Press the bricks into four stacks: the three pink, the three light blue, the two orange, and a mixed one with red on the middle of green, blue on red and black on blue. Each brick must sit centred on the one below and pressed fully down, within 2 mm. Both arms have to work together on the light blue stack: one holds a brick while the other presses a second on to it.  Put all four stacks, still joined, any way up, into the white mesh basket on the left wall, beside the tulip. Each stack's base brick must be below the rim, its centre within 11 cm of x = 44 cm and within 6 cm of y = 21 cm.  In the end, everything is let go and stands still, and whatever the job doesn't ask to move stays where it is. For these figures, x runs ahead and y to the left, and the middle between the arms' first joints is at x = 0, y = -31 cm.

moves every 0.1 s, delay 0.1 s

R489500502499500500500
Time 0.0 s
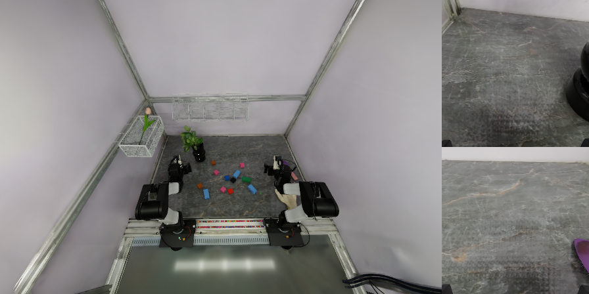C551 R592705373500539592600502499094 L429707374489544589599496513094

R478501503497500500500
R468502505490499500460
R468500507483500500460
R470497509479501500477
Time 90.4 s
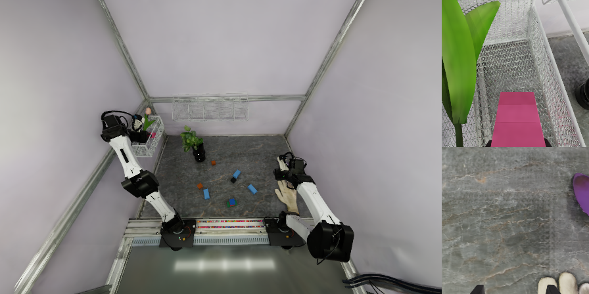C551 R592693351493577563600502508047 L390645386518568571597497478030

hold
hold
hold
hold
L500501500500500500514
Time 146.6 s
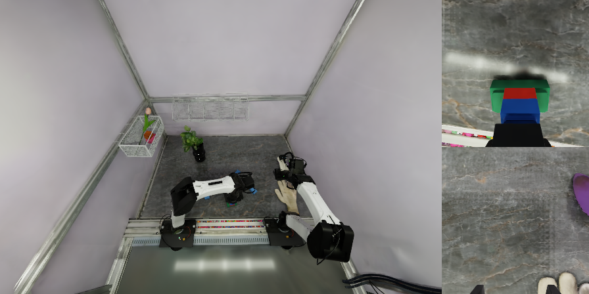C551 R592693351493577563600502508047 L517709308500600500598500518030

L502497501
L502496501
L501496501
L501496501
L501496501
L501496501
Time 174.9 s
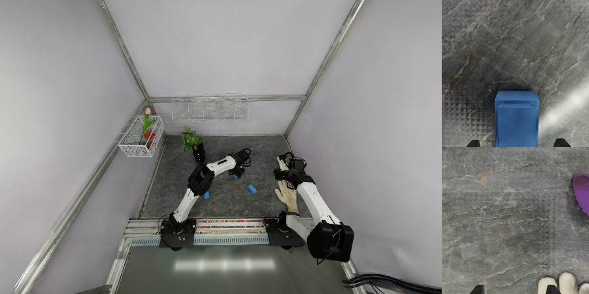C551 R592693351493577563600502508047 L530722360516597517577498437054

L500511502
L499513501
L498514500
L498511500
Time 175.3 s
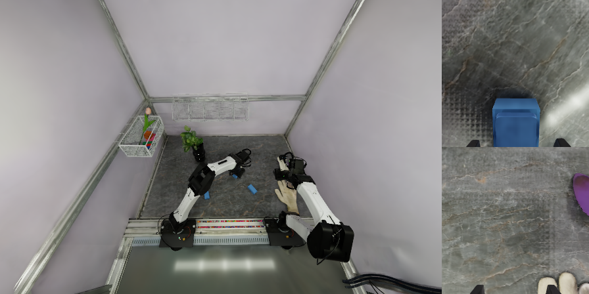C551 R592693351493577563600502508047 L530724361517597518577498437054

L499507501
L499505501
L499505501
L498505501
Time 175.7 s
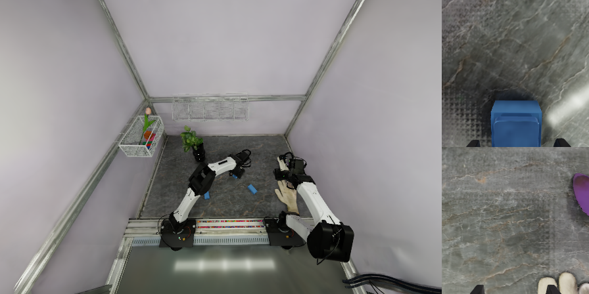C551 R592693351493577563600502508047 L531725361517597517577498437054

L498505500
L498503500
hold
hold
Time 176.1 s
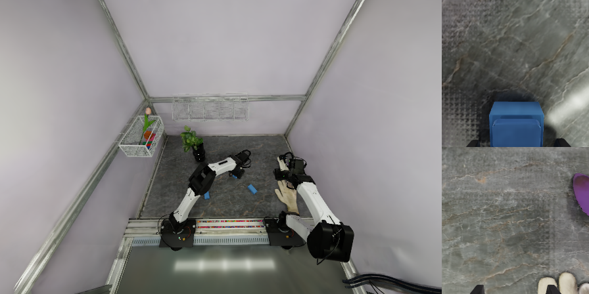C551 R592693351493577563600502508047 L530726361517597517577498437054

hold
L500500500500500500463
L500500500500500500463
L499500500500500500480
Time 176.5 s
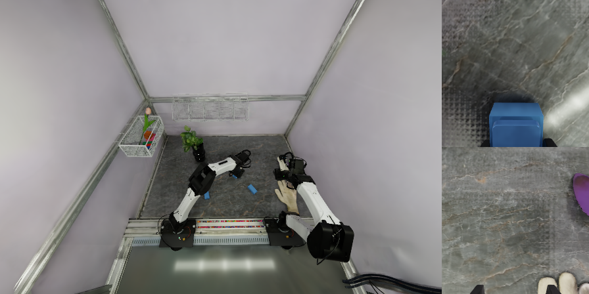C551 R592693351493577563600502508047 L530726361517597518577498437034

L499500500500500500487
L500500500500500500488
L500500499500500500488
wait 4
L498489500
L496478499
L483472498500495500490
L470465497500491500490
L465462498500489499490
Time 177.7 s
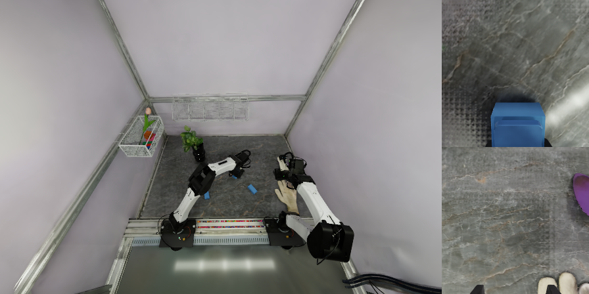C551 R592693351493577563600502508047 L528726360516597516578498437031

L461465501502487498490
L459473502503487498490
L456481499503486498490
L457486503504485498490
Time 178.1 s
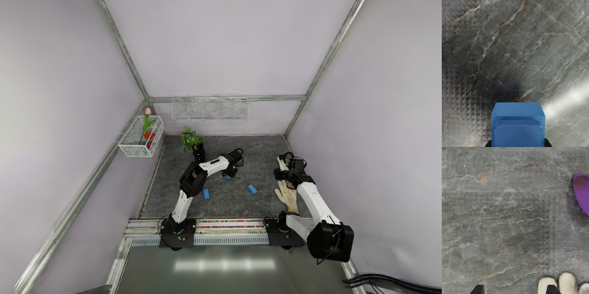C551 R592693351493577563600502508047 L513721357512598515585498448031

L462486506505486497490
L468487509506487497490
L480486509507491497490
L489491510507493497490
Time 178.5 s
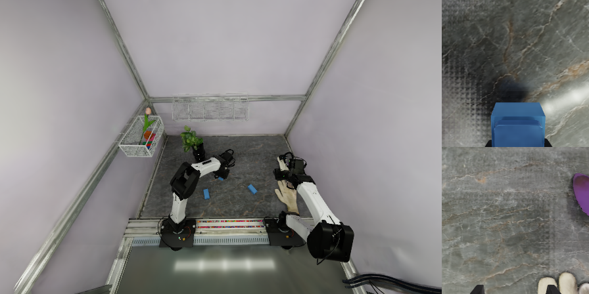C551 R592693351493577563600502508047 L501722356509598516591498458031

L496495510506495497490
L497498510506495497490
L497497510506495498490
L498497510505496498490
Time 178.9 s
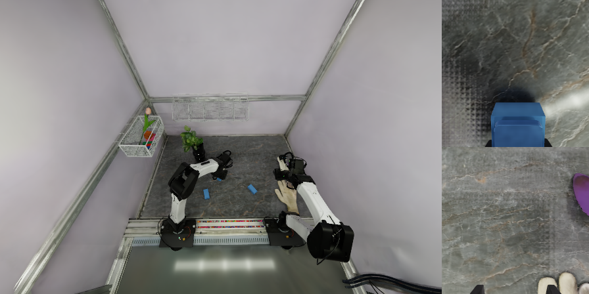C551 R592693351493577563600502508047 L499725355510598517592498461031

L499496510505497498490
L500497510505497498490
L499498509504497499490
L498500507503498500490
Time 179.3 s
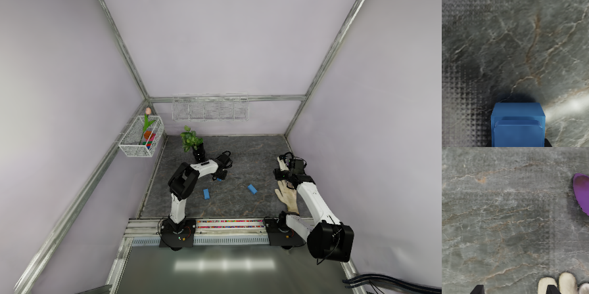C551 R592693351493577563600502508047 L500726357511597520592497461031

L497501505
L497501504
L496501503
L496501503
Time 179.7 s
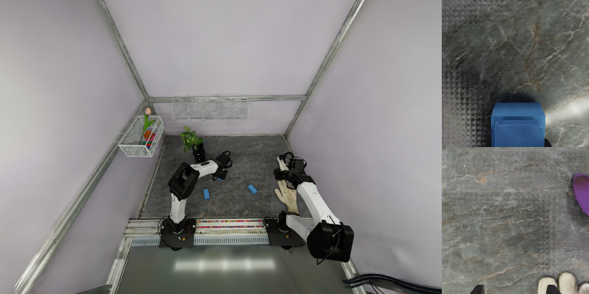C551 R592693351493577563600502508047 L500726357512597521592497461031

L496501503
L496501502
L496501503
L496501503
L496501502
L496501502
L496501502
L497501502
L497501502
L497501501
L497501501
L498501501
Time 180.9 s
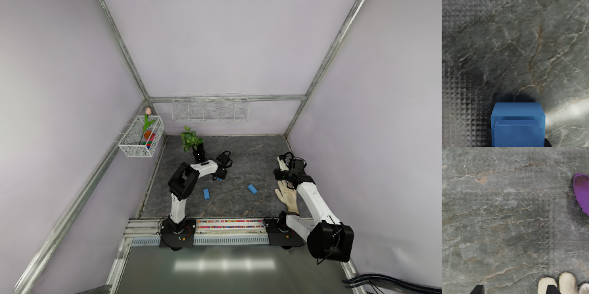C551 R592693351493577563600502508047 L500726358512597522593497462031

L498501500
hold
hold
hold
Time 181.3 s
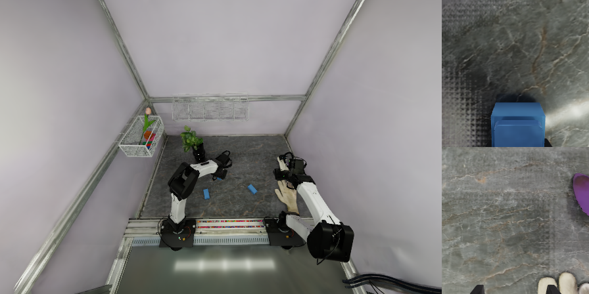C551 R592693351493577563600502508047 L500726358511597523593498463031

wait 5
L500501499499500500518
L500501499499500500518
L500500499499500500514
L504495499
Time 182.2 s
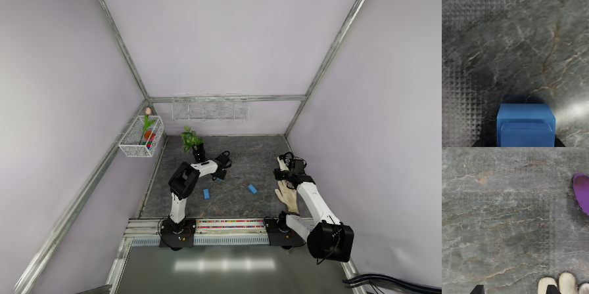C551 R592693351493577563600502508047 L498728358510597522593499464048

L504495499
L504495499
L503485498
L502474498501500498500
L494463493504500497500
L488453491507499495500
L487453492509499494500
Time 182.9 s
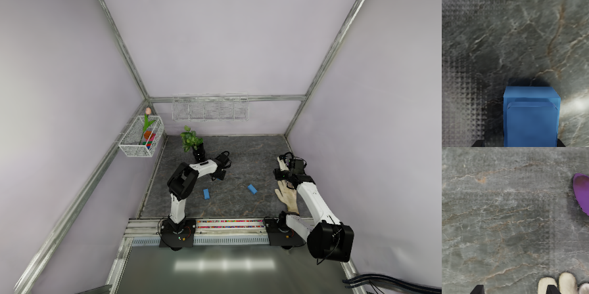C551 R592693351493577563600502508047 L496724356508598520593500464048

R494503497 L480460489509498495500
R488506494500499500500 L474470486509498496500
R485508492 L470475483509498497500
R481511489496496499506 L470471485511499496500
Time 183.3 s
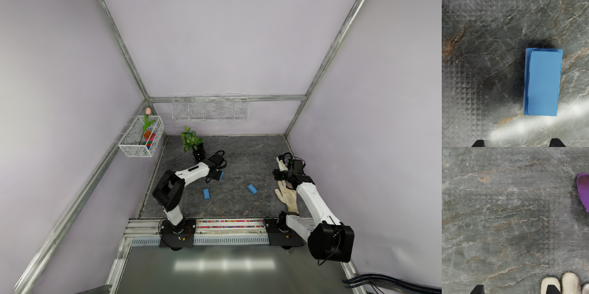C551 R590694351492578563600502510047 L489714350511596526594498466048

R479512488494494499506 L471468490512499495500
R478515487491492498500 L471470491512499495500
R477518484489491498500 L470471492512499496500
R476520482487491497500 L468473492511500497500
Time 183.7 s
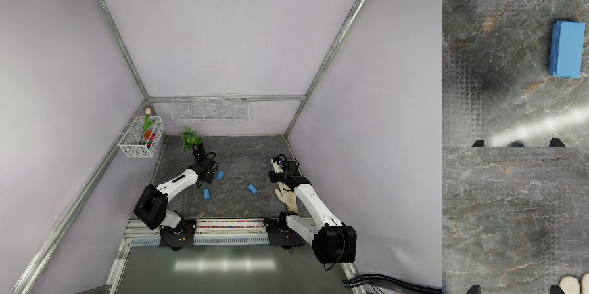C551 R582697348487581558598502520052 L476706344514592536595498469048

R477519482487491497500 L467474492510501497500
R477517482488491496500 L466474493510501497500
R478515484488491496500 L467475493509502497500
R478513485489491496500 L469476493509503497500
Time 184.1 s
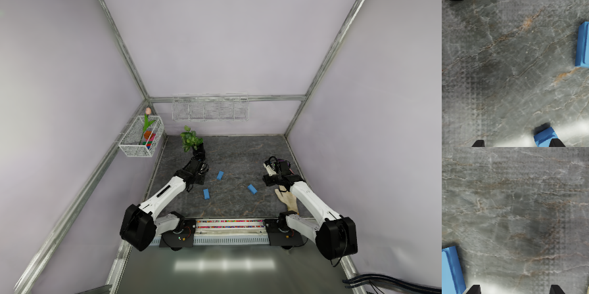C551 R574702343483587547595502531052 L465699342513589544596499473048

R478512486490491496500 L469476494509504496500
R477511486490490495500 L469477494509504496500
R478511486490491495500 L471477495509505496500
R478511487491491494500 L475478497509506497500
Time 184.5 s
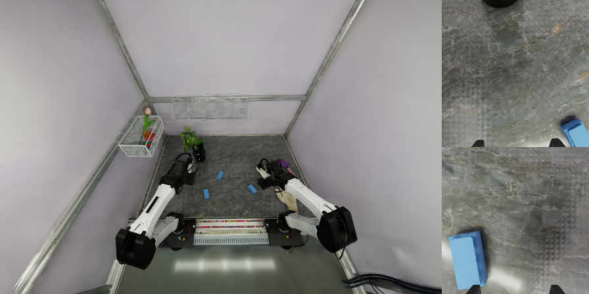C551 R565707339481592535590502543052 L451693340513585552597499478048

R481510487492492494500 L480479498508507497500
R484509489492493495500 L485480500508508497500
R488506491493495495500 L490479502509508497500
R493504494495497496500 L496478505509508497500
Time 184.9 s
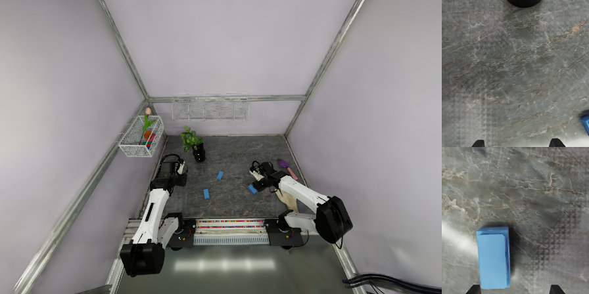C551 R558711335482595526585502552052 L441690338513583554598498480048

R493503493496498497500 L498476507510508498500
R495503494497500497500 L499475508510507498500
R495504494497500497500 L498476508510506499500
R495503495498500498500 L498477508509506499500
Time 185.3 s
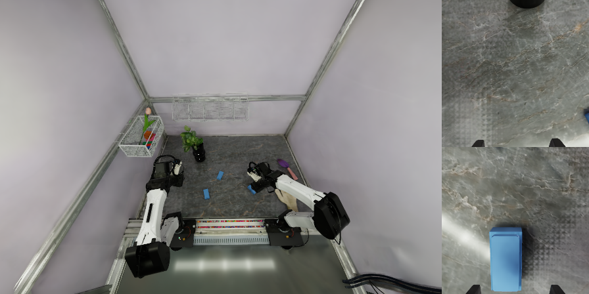C551 R555712334483596522583502555052 L437689337515582555597497478048

R496503496 L498477508509506499500
R495503497498500498500 L498477509509505499500
R495504497 L498478509509505499500
R497503498 L501480509508505499500
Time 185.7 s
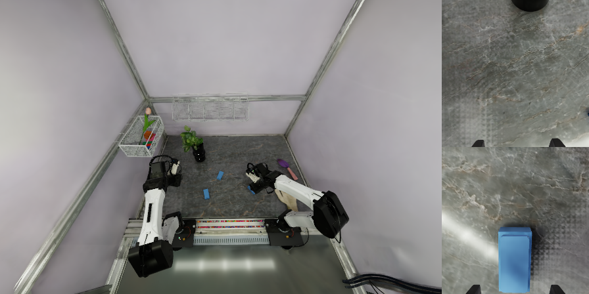C551 R554713333483596521583502556052 L435687337516581556597497477048

R498500500 L502481509508505499500
L504482509508505499500
L504482509508504499500
L504482509508503500500
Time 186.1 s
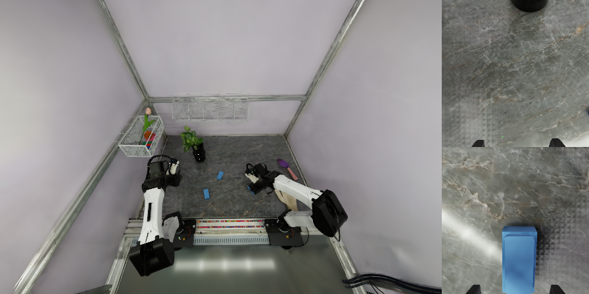C551 R553713332484597520583503556052 L434687337517581556597496476048

L504482509508503500500
L503484508507503500500
L503488506506502500500
L502492505504502500500
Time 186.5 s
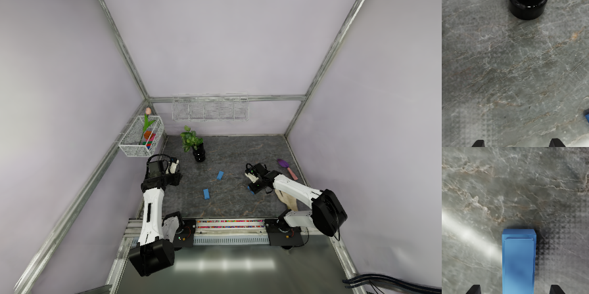C551 R553713333484596521583502555052 L435684339519579558597496474048

R501501498 L501496503503501500500
R501501498 L500498502
R501501498
hold
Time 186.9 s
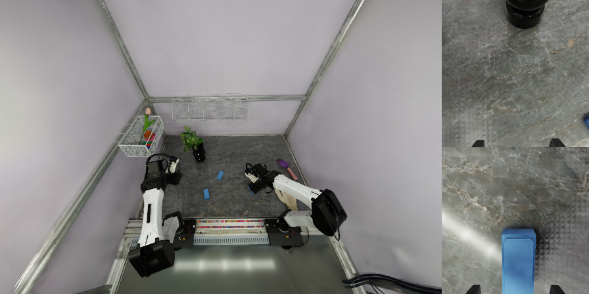C551 R553713333484597521583502555052 L435682340520577561596497473048

hold
L499502499
L499502499
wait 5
R500509501
R500516502
R500517503
R501518502
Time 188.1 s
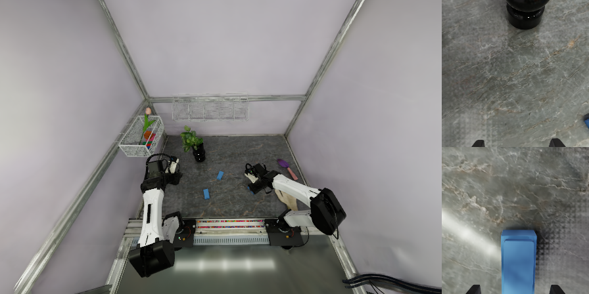C551 R553715333485597520583502555052 L435682340519577561596497473048

R500515504
R499514504
R499514503
R500510503
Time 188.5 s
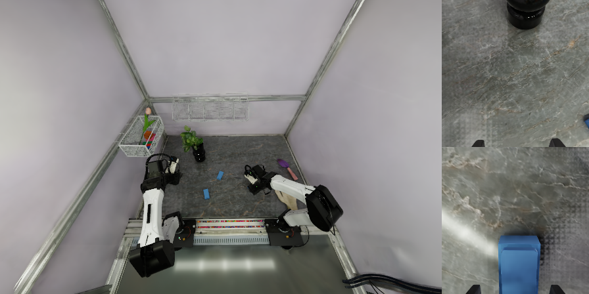C551 R553719333486597519583501555052 L435682340519577561596497473048

R500510502
R500511502
R501513501
R501512501
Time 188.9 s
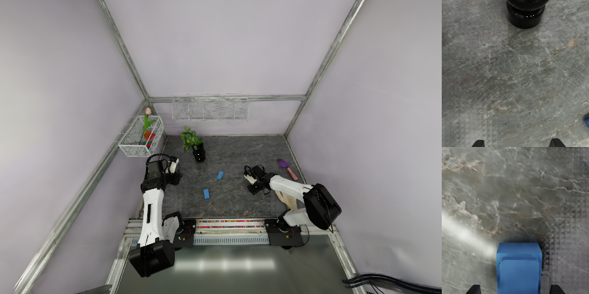C551 R553721333485597520583501555052 L435682340519577561596497473048

R501508501
R500505502
R501504501
R502504500
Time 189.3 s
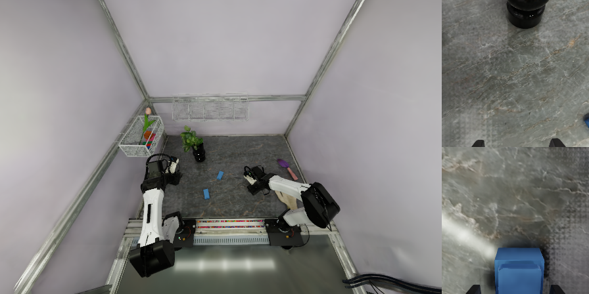C551 R552723334485597520583501555052 L435682340519577561596497473048

R502504500
R502504499
R502504499
R501503499
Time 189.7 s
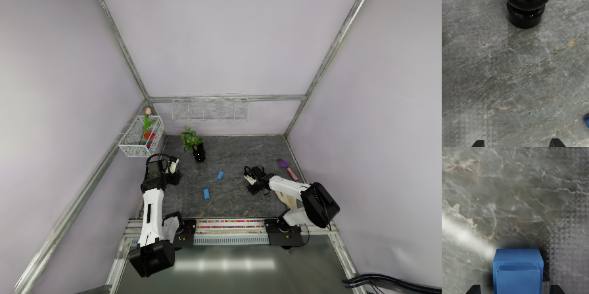C551 R553723334485597521583501555052 L435682340519577561596497473048

hold
hold
R500500500500499500464
R500500500500500500464
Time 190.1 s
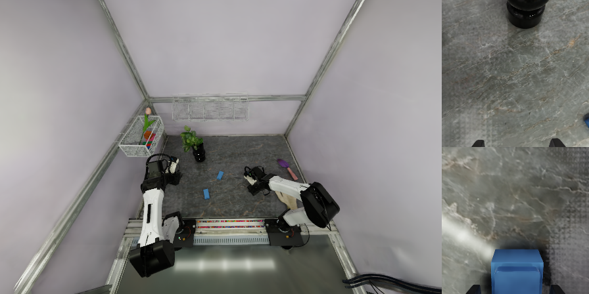C551 R553724334485597521583501555045 L435682340519577561596497473048

R500500499500500500479
R500500499500500500487
R500500499500500500487
R500500500500500500487
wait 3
R500500500
R498488499
R496477499
R484470499500497500490
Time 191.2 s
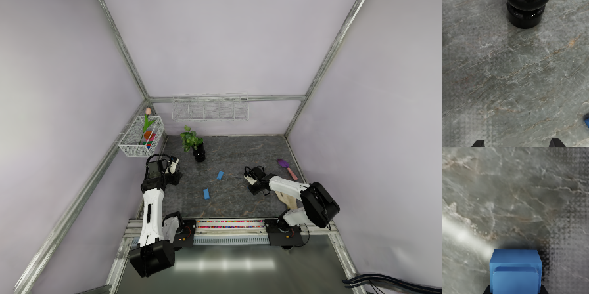C551 R553724333485597520583501556031 L435682340519577561596497473048

R469465502501495501490
R463468502502495501490
R462479500501496500490
R463491497499497498490
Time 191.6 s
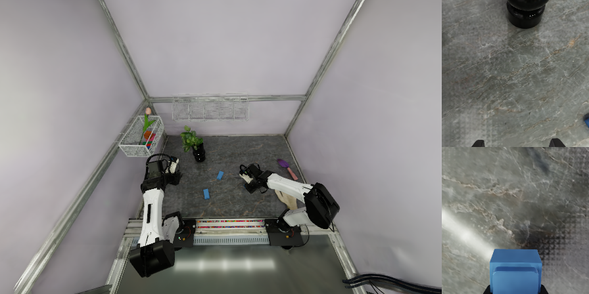C551 R543715334482596520578502562031 L435682340519577561596497473048

R460496497499497498490
R470495501
R469493503501499500490
R465493504501498500490
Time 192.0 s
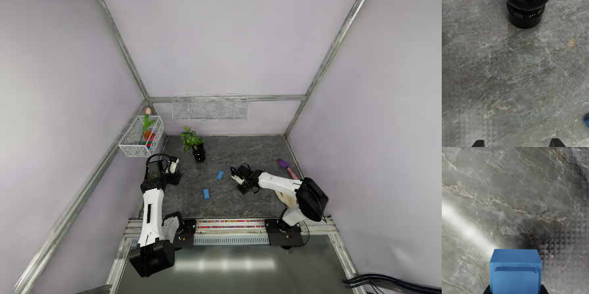C551 R532715332482597517574502567031 L435682340519577561596497473048

R455493503501496500490
R466494502
R467494502501498500490
R466494502501498500490
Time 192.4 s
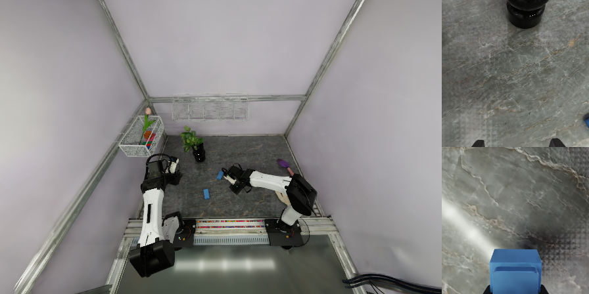C551 R520715331481597516570502571031 L435682340519577561596497473048

R455494502502496500490
R466494501502497500490
R467495500501498499490
R466495501501498499490
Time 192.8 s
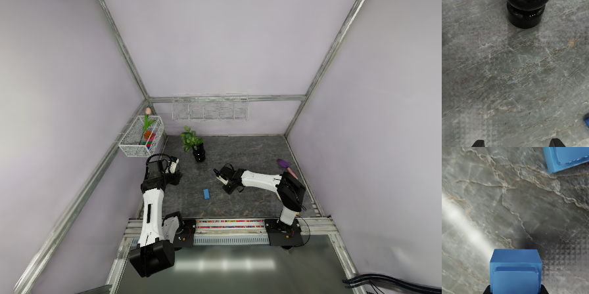C551 R508715331480597515566502575031 L435682340519577561596497473048

R456495501501496499490
R467496500501497499490
R469498499501497499490
R470500499500497499490
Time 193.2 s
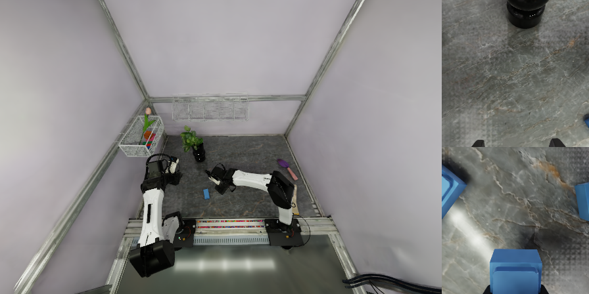C551 R496715331479597514562502579031 L435682340519577561596497473048

R466501500501496499490
R472501499501497499490
R482505498
R489509499500499499490
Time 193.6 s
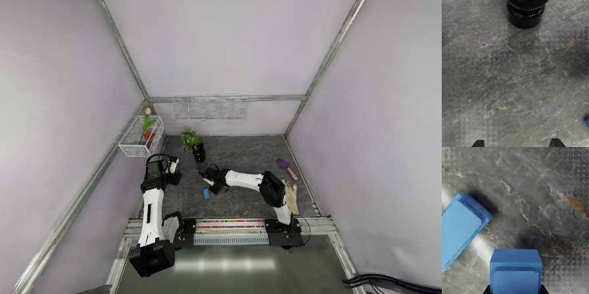C551 R488716331478597514559502581031 L435682340519577561596497473048

R491511501
R490511501
R489508502
R489505502
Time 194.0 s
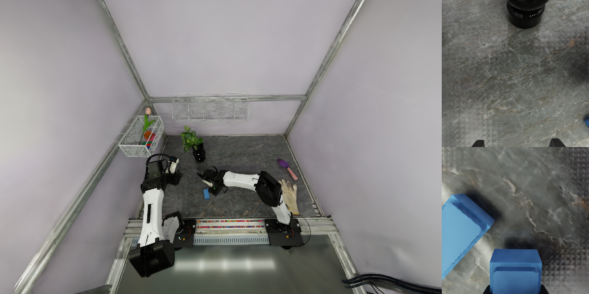C551 R487721331481597512558501581031 L435682340519577561596497473048

R490505502
R492506501
R494508500
R496508499
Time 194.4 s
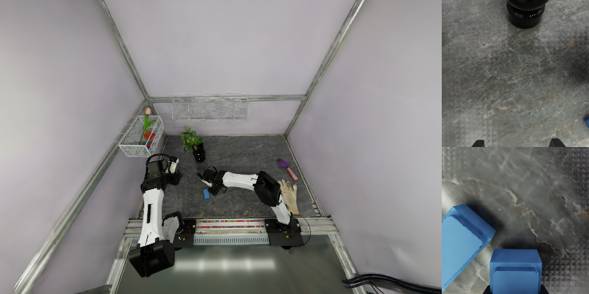C551 R486722331479597513558502581031 L435682340519577561596497473048

R497508498
R498507498
R498506498
R498505498
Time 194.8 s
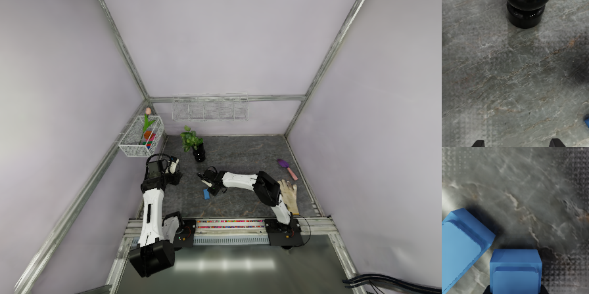C551 R485723332478597514558502581031 L435682340519577561596497473048

R498505498
R498504498
R499502499
hold
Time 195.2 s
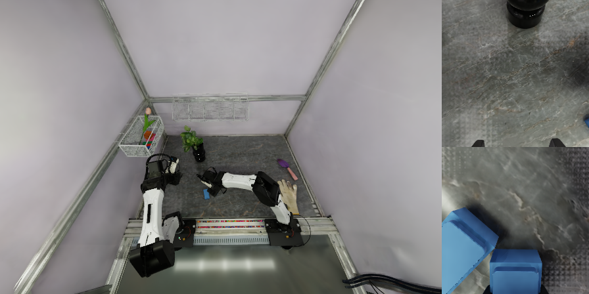C551 R485724331479597513558502582031 L435682340519577561596497473048

hold
hold
R500500501501500499517
R500500501501500499517
R500500501501500499514
